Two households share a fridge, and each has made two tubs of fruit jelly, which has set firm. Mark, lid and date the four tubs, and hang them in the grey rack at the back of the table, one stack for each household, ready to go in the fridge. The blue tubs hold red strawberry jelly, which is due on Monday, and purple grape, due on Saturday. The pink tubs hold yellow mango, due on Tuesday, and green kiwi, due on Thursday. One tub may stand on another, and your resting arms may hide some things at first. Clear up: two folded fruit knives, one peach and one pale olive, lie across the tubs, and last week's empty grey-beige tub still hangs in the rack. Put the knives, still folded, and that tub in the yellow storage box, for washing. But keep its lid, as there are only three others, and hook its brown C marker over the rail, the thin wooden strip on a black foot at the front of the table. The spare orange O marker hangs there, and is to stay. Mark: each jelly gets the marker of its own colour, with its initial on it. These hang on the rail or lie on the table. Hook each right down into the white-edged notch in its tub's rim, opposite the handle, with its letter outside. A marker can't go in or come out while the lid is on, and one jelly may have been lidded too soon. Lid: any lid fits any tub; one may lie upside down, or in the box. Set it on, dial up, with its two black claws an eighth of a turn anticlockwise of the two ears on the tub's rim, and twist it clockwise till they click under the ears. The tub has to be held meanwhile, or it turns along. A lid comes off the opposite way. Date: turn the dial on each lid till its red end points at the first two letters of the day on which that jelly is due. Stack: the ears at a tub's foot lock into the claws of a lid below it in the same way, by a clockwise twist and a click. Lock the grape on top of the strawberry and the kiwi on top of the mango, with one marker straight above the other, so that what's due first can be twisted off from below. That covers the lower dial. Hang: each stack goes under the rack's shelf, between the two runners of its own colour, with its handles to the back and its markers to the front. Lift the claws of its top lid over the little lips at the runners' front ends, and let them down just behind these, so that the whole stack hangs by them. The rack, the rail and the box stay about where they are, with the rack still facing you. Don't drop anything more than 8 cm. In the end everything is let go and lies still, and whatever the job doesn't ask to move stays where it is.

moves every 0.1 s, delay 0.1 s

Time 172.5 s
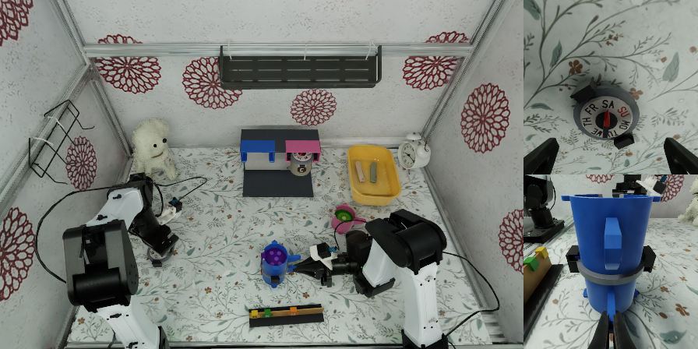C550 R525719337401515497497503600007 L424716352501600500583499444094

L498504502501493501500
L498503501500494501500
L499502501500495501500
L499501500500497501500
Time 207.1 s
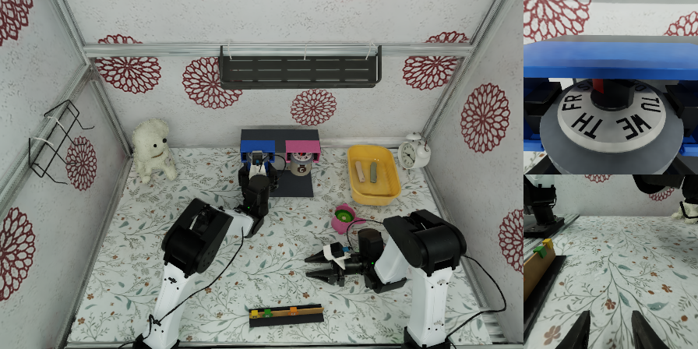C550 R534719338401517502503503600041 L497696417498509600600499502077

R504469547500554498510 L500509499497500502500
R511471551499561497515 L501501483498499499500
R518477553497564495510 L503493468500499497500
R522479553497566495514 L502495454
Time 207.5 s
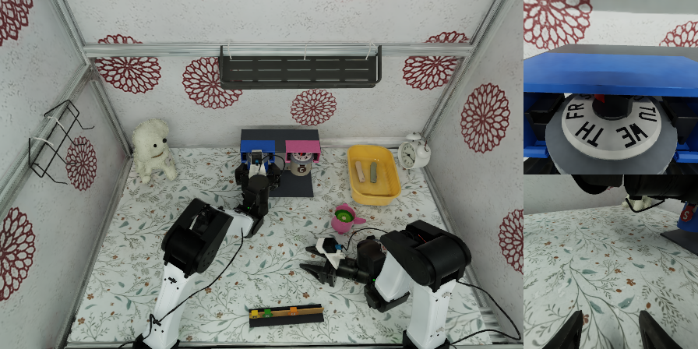C550 R532715346413525542544502590057 L497695416498508600600499502087

R526480552497566495509 L502491449
R529481552497566495515 L495483447501498497500
R531480551498566494510 L487479444500497498500
R528482553498562494516 L479476439500496498500
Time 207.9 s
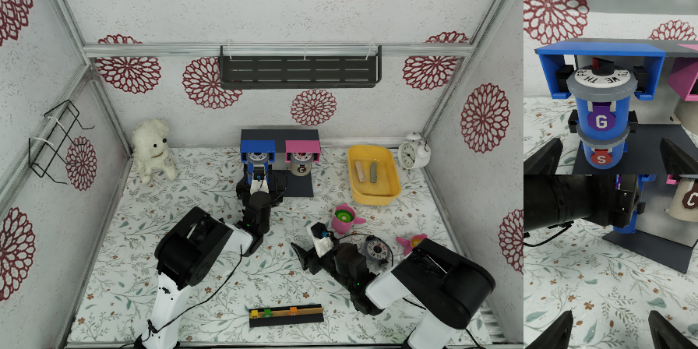C550 R532708358448530580584499554075 L499694400501508600600499499087

R524484553497558493511 L473475437502496497500
R518480567498542497507 L471490446502497497500
R513479576498526499500 L474506455501497497500
R511482573499513501500 L478529477496498502500
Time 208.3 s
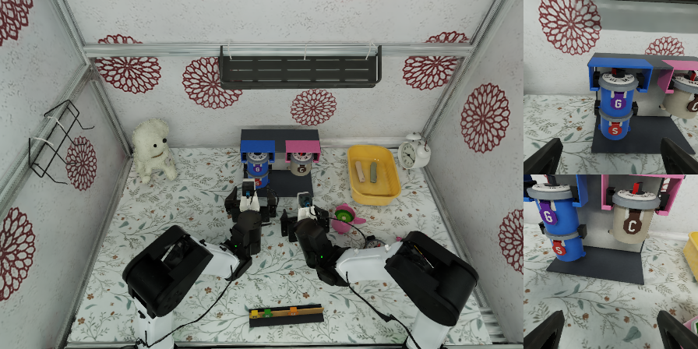C550 R531700378490531595599497512089 L493687382501505600600497499087

R509483569501507502500 L482544492492498506500
R501489549502502502500 L489532504494498504500
R495493534 L494525509495499503500
R497494519502499501500 L498513505497500502500
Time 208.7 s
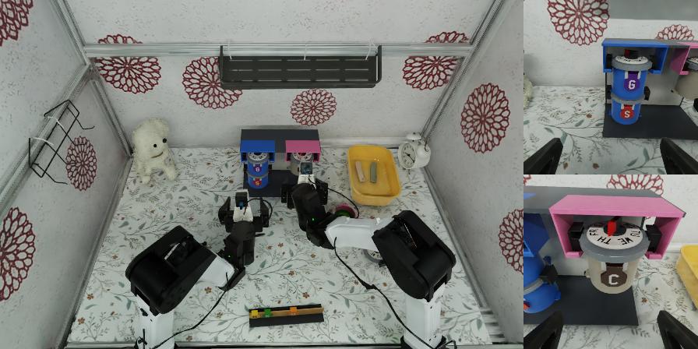C550 R534696399499530595600500501089 L488694380498508600600499502087

R499491512 L501506503
R501490508503500501500 L501507500
R501491507503501501500 L500510499497500502500
R500490506503501501500 L499511499497500502500
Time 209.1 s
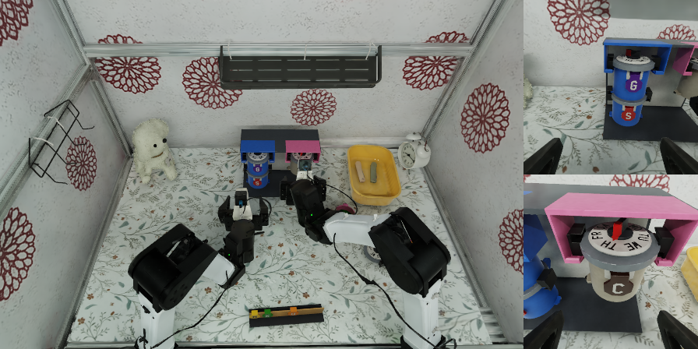C550 R533696401498531595600500502089 L488694381498507600600498502087

R500491506503501501500 L500511499496500502500
R500491506503501501500 L499510499497500502500
R500491505503501501500 L499508499497500502500
R501492505 L499507499
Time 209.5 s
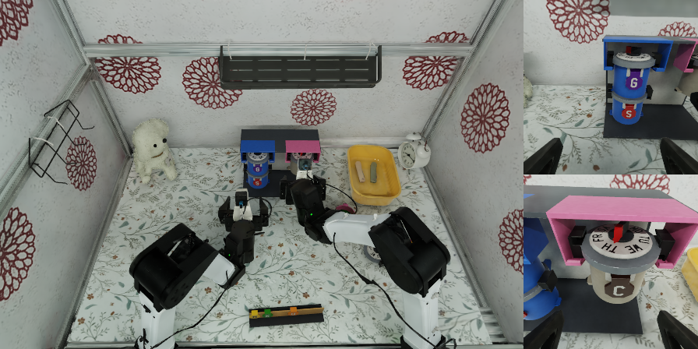C550 R533696402498531595600500502089 L488695381498508600600499502087

R502494503 L499506499
R502496502 L500504499
R501497501 L499503499
R500497501
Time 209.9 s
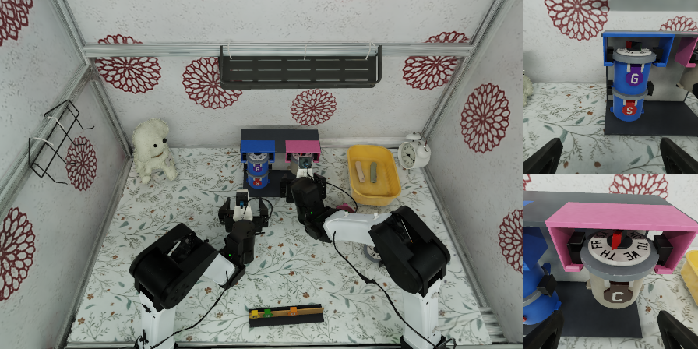C550 R533695402498530595600500502089 L488696381498510600600500502087

R500498501
hold
hold
hold
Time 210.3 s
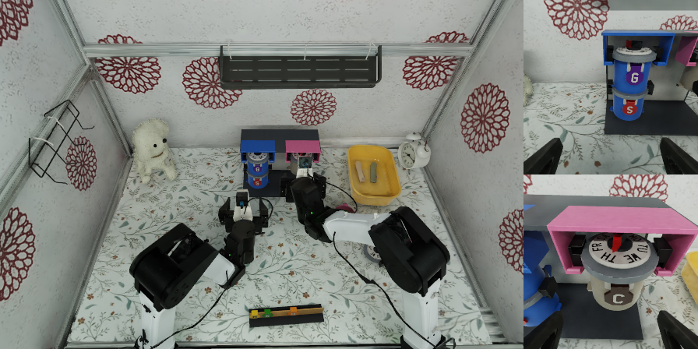C550 R533694403498529596600501502089 L488697381498510599600500502087

hold
R504500509
R508502518500502499500
R507504524
R504507525
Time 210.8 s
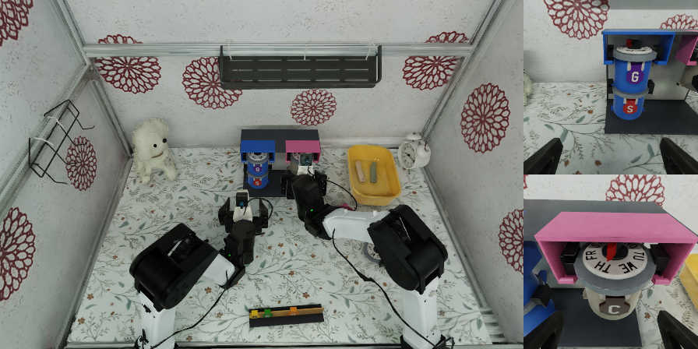C550 R534694406501528596600501499089 L487697381498510599600501502087

R499509521
R496510519498497500500
R496510514497497500500
R496509511497497500500
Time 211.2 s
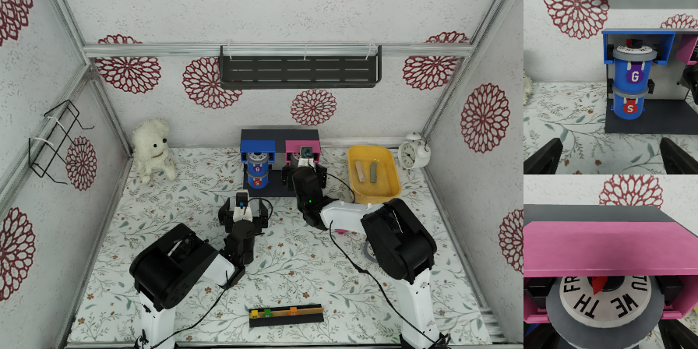C550 R535695414503526596600501497089 L487697381498510599600501502087

R496507505497497499500
R496505502498497499500
R497504500498497500500
R497504500498497500500
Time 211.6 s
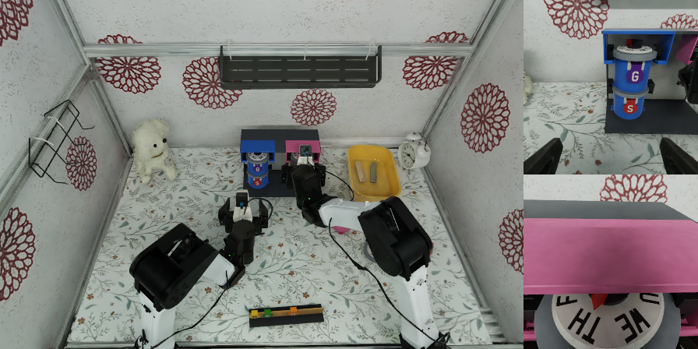C550 R535696416502527596600500497089 L487697381498510599600501502087

R497504500498497500500
R497504499498498500500
R497503499
R498503499
